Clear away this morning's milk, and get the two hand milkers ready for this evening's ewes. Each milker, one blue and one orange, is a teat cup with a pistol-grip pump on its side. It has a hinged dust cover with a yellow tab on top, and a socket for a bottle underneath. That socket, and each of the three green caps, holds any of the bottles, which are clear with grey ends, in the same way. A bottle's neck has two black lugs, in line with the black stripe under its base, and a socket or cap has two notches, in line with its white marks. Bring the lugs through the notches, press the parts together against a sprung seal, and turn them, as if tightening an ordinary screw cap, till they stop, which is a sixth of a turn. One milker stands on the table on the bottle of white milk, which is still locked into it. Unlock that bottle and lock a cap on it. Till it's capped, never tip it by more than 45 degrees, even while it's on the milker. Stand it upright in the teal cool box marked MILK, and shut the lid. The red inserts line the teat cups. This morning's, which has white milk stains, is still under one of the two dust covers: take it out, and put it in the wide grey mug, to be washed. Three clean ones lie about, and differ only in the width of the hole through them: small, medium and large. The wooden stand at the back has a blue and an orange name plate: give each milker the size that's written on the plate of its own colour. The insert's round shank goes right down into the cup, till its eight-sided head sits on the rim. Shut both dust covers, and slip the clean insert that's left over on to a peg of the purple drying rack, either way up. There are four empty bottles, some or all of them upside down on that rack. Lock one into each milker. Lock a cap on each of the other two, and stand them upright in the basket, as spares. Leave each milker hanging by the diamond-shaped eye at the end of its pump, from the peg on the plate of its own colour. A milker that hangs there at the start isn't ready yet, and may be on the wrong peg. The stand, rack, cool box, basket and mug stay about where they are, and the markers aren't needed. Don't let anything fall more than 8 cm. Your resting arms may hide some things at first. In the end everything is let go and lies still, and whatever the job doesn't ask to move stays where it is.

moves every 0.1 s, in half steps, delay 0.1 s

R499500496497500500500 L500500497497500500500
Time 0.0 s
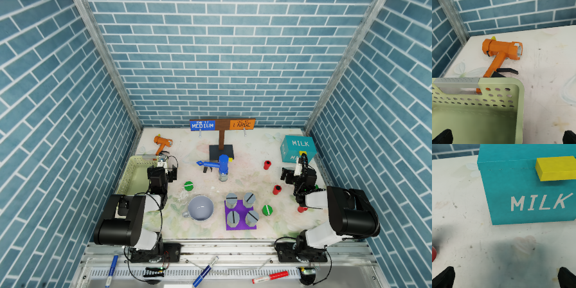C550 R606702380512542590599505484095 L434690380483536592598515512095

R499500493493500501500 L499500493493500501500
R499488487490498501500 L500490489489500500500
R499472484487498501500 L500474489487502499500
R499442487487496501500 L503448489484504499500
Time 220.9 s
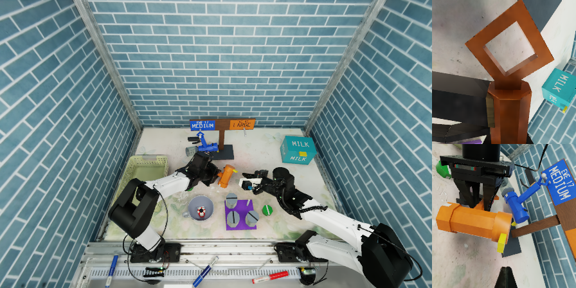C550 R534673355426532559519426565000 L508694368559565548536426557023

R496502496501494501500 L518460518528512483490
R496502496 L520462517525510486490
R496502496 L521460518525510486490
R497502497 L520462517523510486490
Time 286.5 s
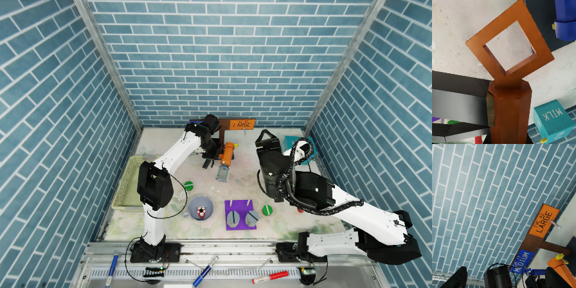C550 R547603351513508599536593488072 L508674378537590522525467591023

R595500484487502462500 L504460524550506527490
R592504484486502460500 L504458524550504527490
R589510482484502459500 L506456525551506525490
R589516479483502458500 L507456527551506525490
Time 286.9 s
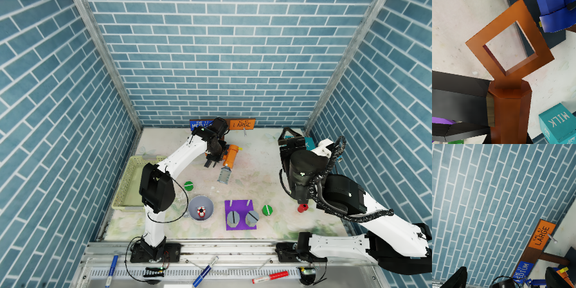C550 R562597348516506598534593489072 L511674378528591532533460585023

R585518477483500458500 L506454528551506525490
R588520475483502460500 L507452530552504524490
R588524472483502460500 L508452531552504524490
R583528470482500459500 L507454530552504524490
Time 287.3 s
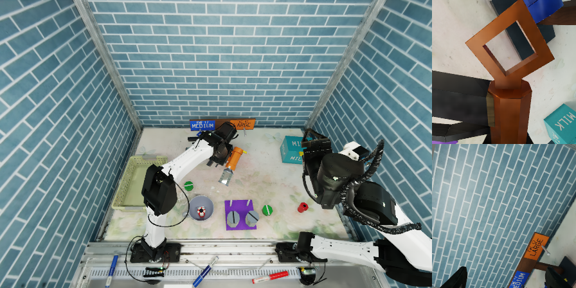C550 R577594343519505598533594488072 L515675378521588542543453577023

R579534466482500456500 L510450533552506524490
R572542465479500453500 L510450535554506525490
R569546465477500455500 L510448535554504523490
R568560460475498452500 L511454537554504525490
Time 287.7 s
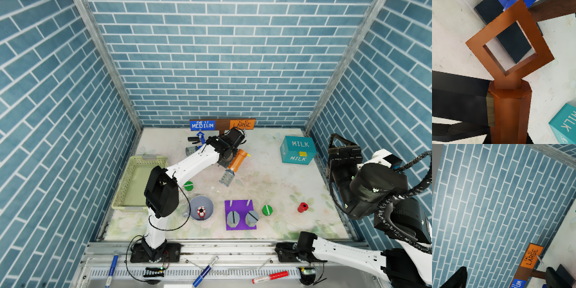C550 R591593337521504598533594489072 L519674378516584552553448567023

R564568456473496451500 L514458537554504525490
R552574456472492449500 L514456537554504525490
R547586456470496445500 L518462538554504525490
R542594455470498442500 L520468540554504528490
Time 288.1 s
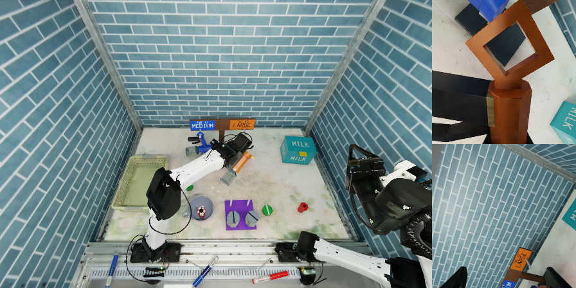C550 R602597330521505598537592487072 L523673379513577563562444555023

R531590458470496445500 L518470541551502528490
R494590475466482449500 L524476541552502530490
R476606490460480446500 L528478542555502533490
R479602499460486449500 L518474538550500527490
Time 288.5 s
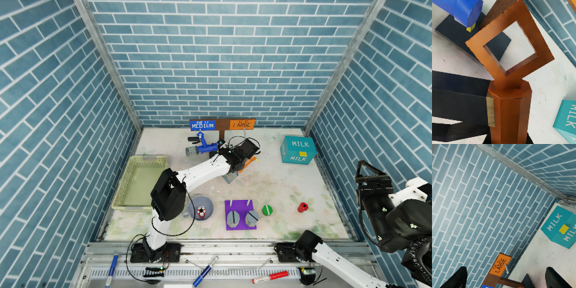C550 R609606323527506596547586481072 L529674381510568572571444542023

R475598511459486453500 L518470538551498525490
R465592527458482458500 L518466538554498525490
R466598531456488459500 L517464540552496524490
R472596540456490462500 L521468538554496525490
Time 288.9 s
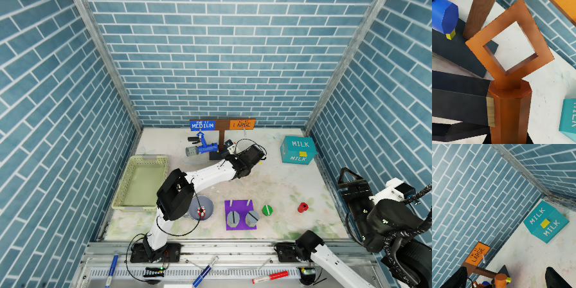C550 R606618325525515596559576473072 L534676383509559580580447530023

R475592548458492466500 L521470538552496527490
R473588552459490467500 L518466538552494524490
R472592559456484470500 L517464537552494524490
R470592558455480475500 L516462538552492521490
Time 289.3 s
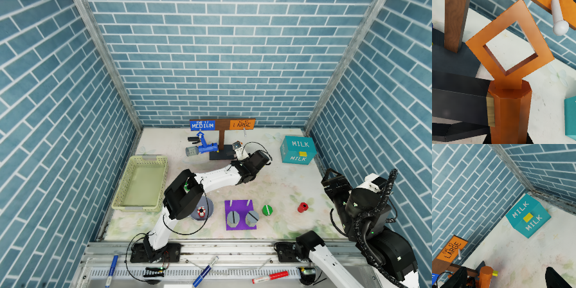C550 R604630331529525592565566462072 L540679386509548587587453517023

R477596557455482477500 L514462537552490521490
R477602554453478482500 L508462540552488521490
R482606550453478484500 L503464542552486521490
R487604544455478486500 L497462542554486520490
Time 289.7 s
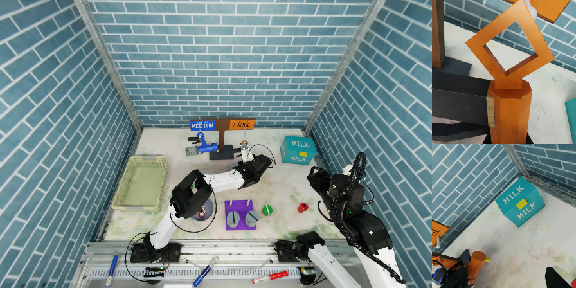C550 R601642340527539588570555455072 L546682390510536593592461506023

R489606540453474490500 L490462544552484518490
R490608535453474493500 L484462544552482516490
R493604527455474494500 L480458540548480511490
R493596518456472499500 L472460540542478506490
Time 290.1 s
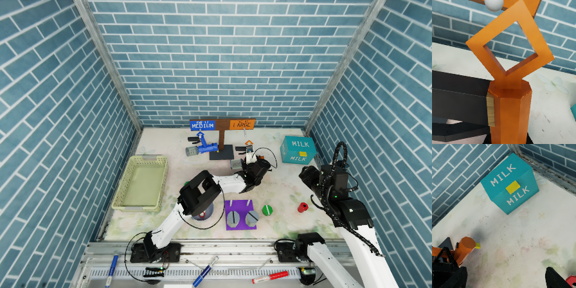C550 R600656348523554581573546449072 L550685395511522597596472496023

R496584510459474499500 L465458538535476501490
R499572501463476500500 L460454537531476497490
R496564496466476500500 L463450531528478494490
R497554489472480500500 L469444523525480492490
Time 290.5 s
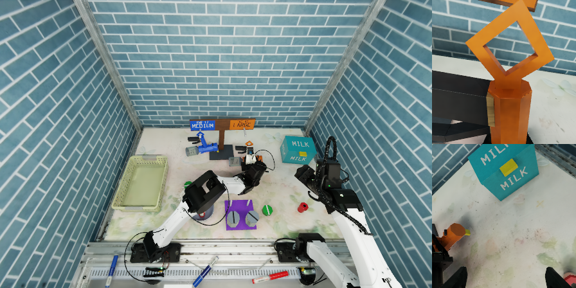C550 R600665352517565574576539448072 L549689399509514599598479494023

R501548487473484501500 L473440521524480490490
R506542486473486501500 L475440523521480487490
R508542486473488501500 L476444527520480489490
R508538486473488501500 L472448528518480487490
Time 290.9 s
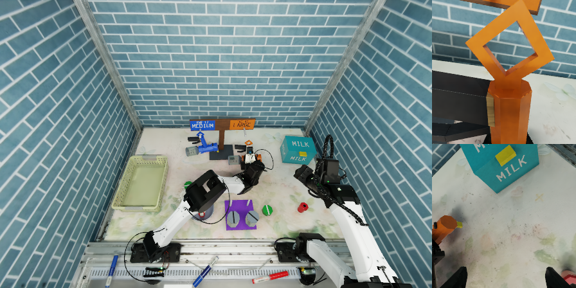C550 R601670353514571569576537447072 L549689401508511599598480494023

R504528484479488501500 L472450523517480489490
R504518482482488501500 L473450521517482489490
R506510483483490500500 L476446521517482489490
R504510482484490499500 L477446517517482489490
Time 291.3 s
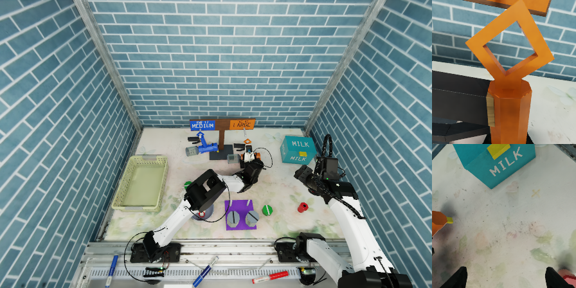C550 R602673354513574566576535445072 L548689404507510599598479496023

R501512482484490499500 L477446514517484489490
R500516477484490499500 L477448511516484490490
R500516477484490499500 L479450510516484490490
R500516477484490499500 L480450508516484490490
R500516477484490499500 L480450508516484490490
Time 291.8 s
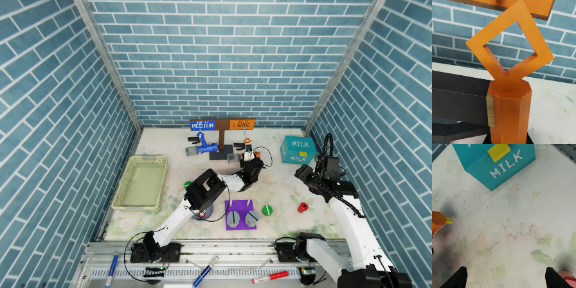C550 R602672354513574566576535445072 L547689405506509599598479496023

R500514477484492499500 L479452507516484490490
R499512482486492500500 L480462506513486490490
R497510486489494500500 L486472503508490492490
R499508490494498500500 L490484501506494494490
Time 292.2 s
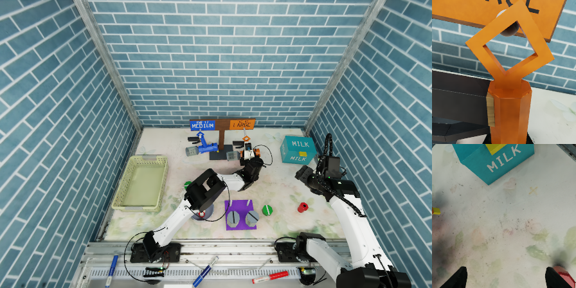C550 R602673352511577563578532446072 L546684406501504600597477500023

R497504494 L497492500
R500502497 L501496499
L504500499
L504502499
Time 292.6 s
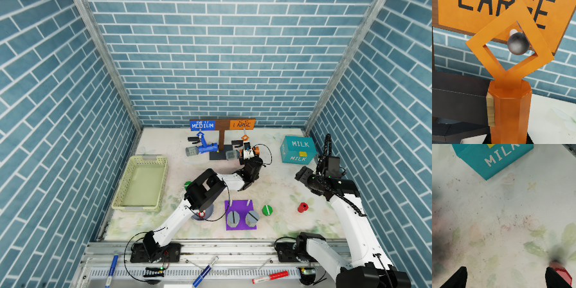C550 R602674351511579561578531446072 L544682406498502600597475502023

L504502499
L504504499
L504504499
L504504499
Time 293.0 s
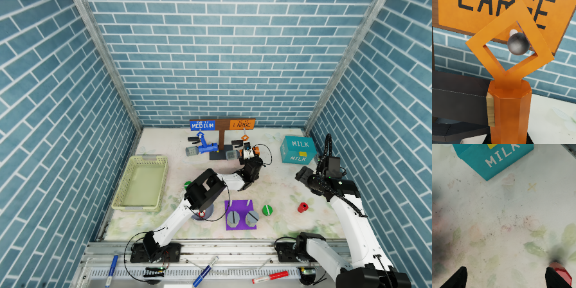C550 R602674351511578562578531446072 L544682406498502600597475502023

L504502499
R500504500 L503502500
R500504500
hold
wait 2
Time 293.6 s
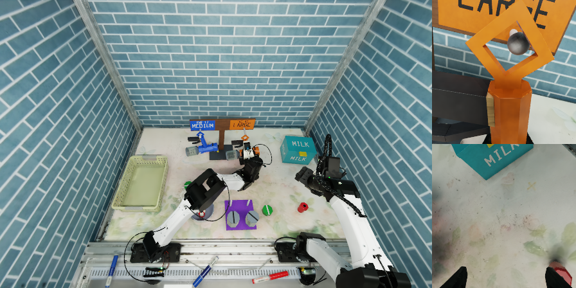C550 R602674351511578561578531446072 L544682406498502600597475502023

hold
hold
hold
hold
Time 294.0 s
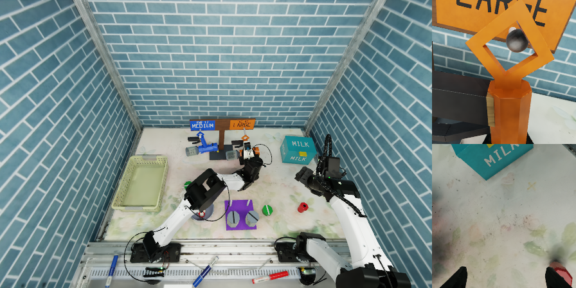C550 R602674351511578561578532446072 L545683406499502600597475502023

hold
L501498501
L503500503499500501490
L504496504
L506496506500500500490
L504498504
L503502503
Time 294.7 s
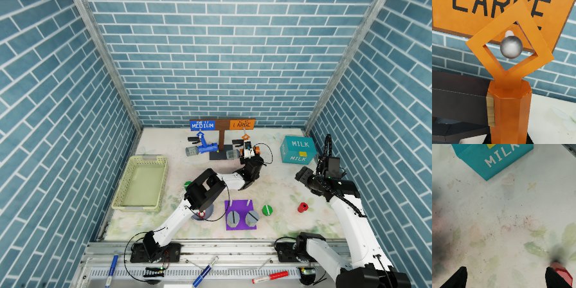C550 R602674351511578561578532446072 L545681407499502600597475502023

L501508501
L500510500
L500510500
L500510500
L500510500
L500510500
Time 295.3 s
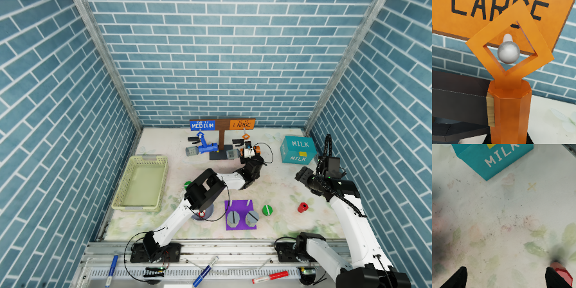C550 R602674351511578561578532446072 L545681407499502600597475502023

L500506500
hold
hold
hold
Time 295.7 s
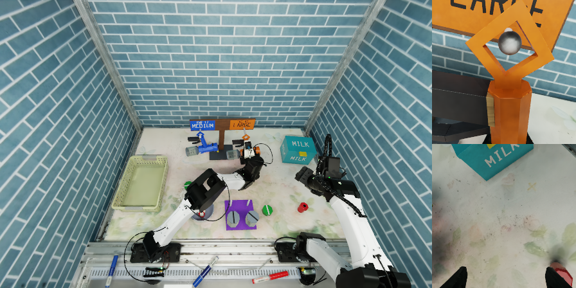C550 R602674351511578561578532446072 L545682407499503600597476502023

hold
L500498503
L500500506
L500500506
L500502508
L497504511
L496506513
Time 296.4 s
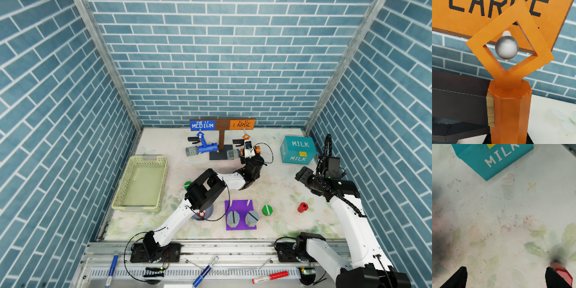C550 R602674351511578561578532446072 L546682407499502600597475502023

L496506513
L494504511
L497504508
L497502506
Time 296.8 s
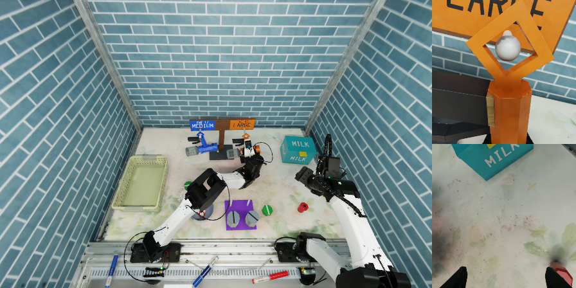C550 R602674351511578561578532446072 L546682408498502600597475502023

L499502504
L499504504
L499502504
L497502503
L497502503
L497502503
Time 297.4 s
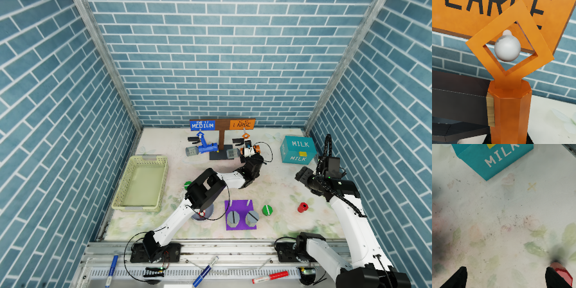C550 R602674351511578561578532446072 L546682409499502600597475502023

hold
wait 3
L500500503
L499498504503500503490
L499500510
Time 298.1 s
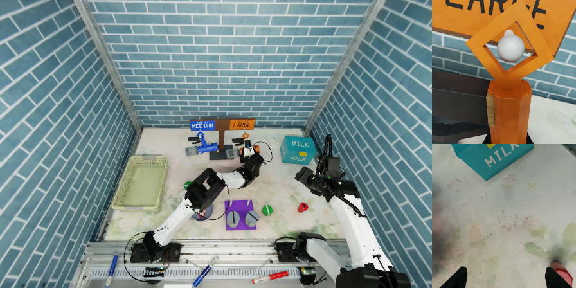C550 R602674351511578561578532446072 L545682409499503600597475502023

L499500516
L499496521
L500494520
L499494518
